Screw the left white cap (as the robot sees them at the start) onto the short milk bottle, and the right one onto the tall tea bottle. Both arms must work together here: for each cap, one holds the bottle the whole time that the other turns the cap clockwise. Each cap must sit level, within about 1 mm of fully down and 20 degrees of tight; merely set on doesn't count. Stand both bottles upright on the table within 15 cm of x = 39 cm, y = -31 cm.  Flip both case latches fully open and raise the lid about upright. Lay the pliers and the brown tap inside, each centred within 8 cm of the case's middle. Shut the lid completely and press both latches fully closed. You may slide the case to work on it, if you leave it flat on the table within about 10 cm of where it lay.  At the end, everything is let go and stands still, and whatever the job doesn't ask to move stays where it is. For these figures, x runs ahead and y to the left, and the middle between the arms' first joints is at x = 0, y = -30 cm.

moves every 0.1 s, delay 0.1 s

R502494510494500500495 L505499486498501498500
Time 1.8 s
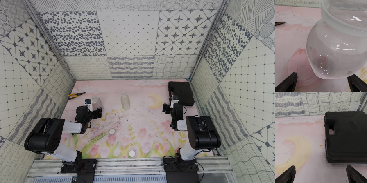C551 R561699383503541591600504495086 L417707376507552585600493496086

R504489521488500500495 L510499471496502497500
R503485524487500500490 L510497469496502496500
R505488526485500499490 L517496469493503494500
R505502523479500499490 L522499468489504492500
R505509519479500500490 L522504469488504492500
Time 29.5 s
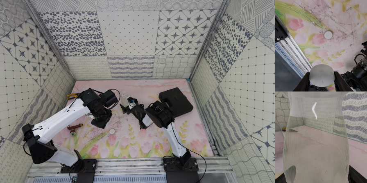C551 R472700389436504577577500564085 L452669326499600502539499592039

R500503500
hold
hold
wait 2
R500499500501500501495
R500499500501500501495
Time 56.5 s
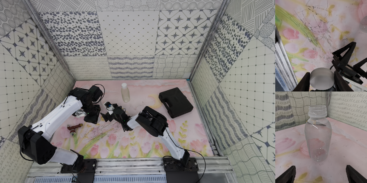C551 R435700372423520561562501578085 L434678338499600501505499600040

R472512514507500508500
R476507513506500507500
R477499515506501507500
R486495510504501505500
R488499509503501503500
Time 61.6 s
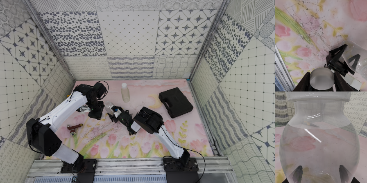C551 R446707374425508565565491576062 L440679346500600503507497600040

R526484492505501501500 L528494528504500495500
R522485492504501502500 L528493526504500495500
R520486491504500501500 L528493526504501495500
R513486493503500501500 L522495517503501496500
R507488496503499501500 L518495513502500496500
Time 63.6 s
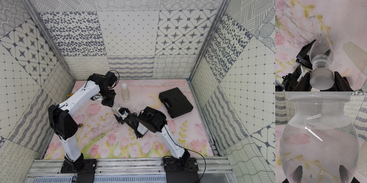C551 R458705371426504568567487573062 L456676367507599512508488599040

R500497499 L503499499
R500497500
R500497500
R500496501
R500496501
R500496501
R500496501
R500497500
R500497500
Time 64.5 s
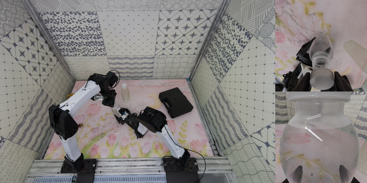C551 R458706370426505567566487574062 L457676366508599511508488599040

hold
hold
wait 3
L501502499501501500508
L501504499
L501508499
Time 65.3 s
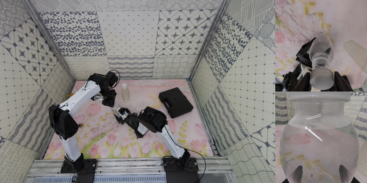C551 R458705370426504567566487574062 L457676366508599511508488599040

L501510500
L502509500
L502507501
L502506502
L501506500
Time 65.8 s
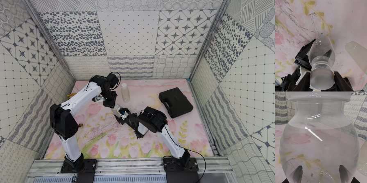C551 R458705370426505567566487574062 L457680366508599511508489599040

L501505500
L501505500
R499498501 L501506500
R499497501 L501507500
R499496501 L501505499503524502500
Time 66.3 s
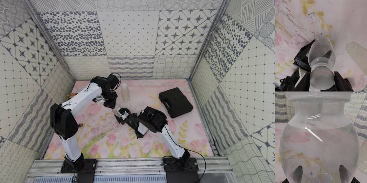C551 R458706370426506567566487574062 L458682367508599511508488599040

R499495501 L500504498505546505500
R499495501 L500504498507565507500
R499495501 L500504498508575509500
R499495501 L500504497508580509500
R499496501 L500503497508583510500
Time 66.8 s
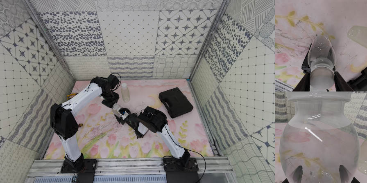C551 R458706371426506567566487574062 L458682367509599513561484578040

R499498501 L498503497509584510500
R499498501 L498503496509584511500
R499498501 L498503496509584511500
R499497501 L498502496509584511500
R499497501 L497502496509584511500
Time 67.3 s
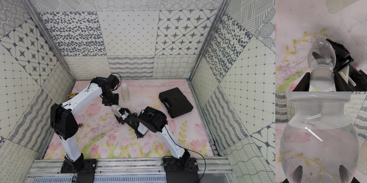C551 R458706370426506567566486574062 L459682367512598513599489491040

R500497501 L497502496509585511500
R500497500 L497502496509585511500
R500497500 L497502495509585512500
R500497500 L496502495509586512500
R499498499 L495502494509588513500
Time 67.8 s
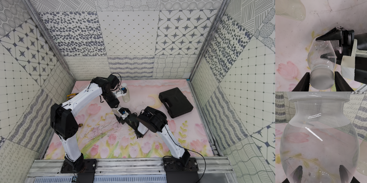C551 R459706371427505568567486573062 L460682367514598511550503413041

R499499498 L495502495509588513500
R498500498 L495502495509589513500
R498500497 L495502495509590513500
R498501498 L496502494509590513500
R498502498 L496502494506569510500
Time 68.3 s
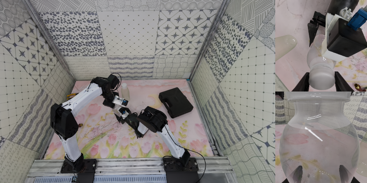C551 R459705372427504569568486572062 L458682367511599510456514411041

R499502498 L497502494504546507500
R500503499 L497499494501527504500
R500503499 L496497493500518503500
R500503499 L496494492499513503500
R500503499 L496492492499510502500
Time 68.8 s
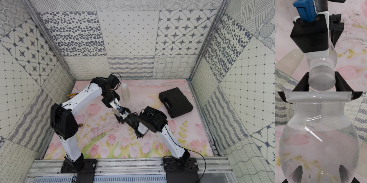C551 R458704371426503568567486573062 L458682367510599510423514438041

R500504500 L496493492499508502500
R501507500 L496496493499507502500
R502508500498501498500 L496497493499506501500
R502507500498501498500 L496497493499506501500
R502507500498501498500 L497497494499505501500
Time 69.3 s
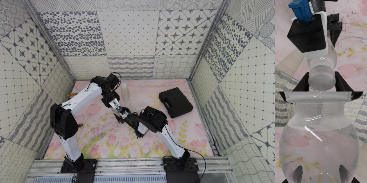C551 R458703371426502567566486574062 L458681367510599510421514440041

R502507500498501498500 L497497493499505501500
R502507500498501498500 L497497493499504501500
R502507501498501498500 L497497494499503501500
R502507501 L497497495
R503506502 L498497495
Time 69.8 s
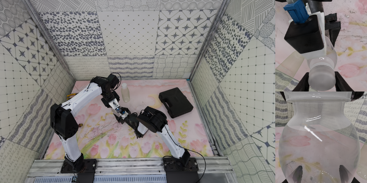C551 R458703370425502567566486574062 L458681366509599509418513444041

R502506501 L498497496
R502506501 L499497497
R502506501 L499497498
R502506501 L500497499
R503506502 L500497499
R503506502 L500497499
R503506502 L500498499
R503507502
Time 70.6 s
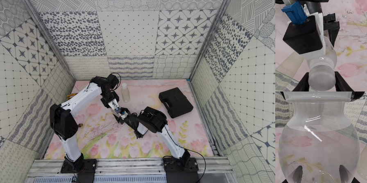C551 R457703370425501566565487575062 L457681365509599508418512445040

R503507502498502498500
R503508502498502498500
R503507502498502498500
R503507502498502498500 L500499500500500500514
R503507501 L500498500500500500512
R502502501 L501496501500499499506
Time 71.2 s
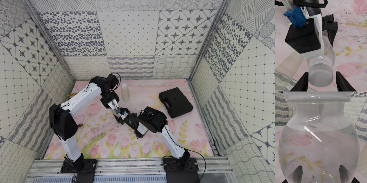C551 R458705370426505567566487574062 L456680364509599508418511444049

R498492499503499502500 L503497505
R496492498504498502500 L505496509502496498500
R496492498504498501500 L506492511502493497500
R496492498504498502500 L506488511502488497500
R496493498504498502500 L506487510502484496500
